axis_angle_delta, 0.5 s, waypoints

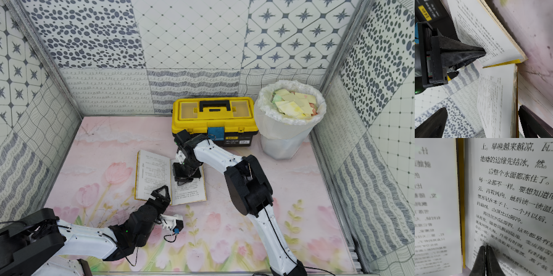R 360 44 24, -11 40 -91, 22 -89 -41, 0. L 275 104 79, 90 -18 -39, -25 50 -83, 82. Camera -111 -64 884, 63 0 -78, 0 -100 0

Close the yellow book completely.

right position: -0.6 -0.8 -1.2; rotation: -0.93 0.36 0.00 2.5
left position: 0.6 -0.5 0.3; rotation: 0.30 -0.16 -0.94 6.8; gripper: 8.3
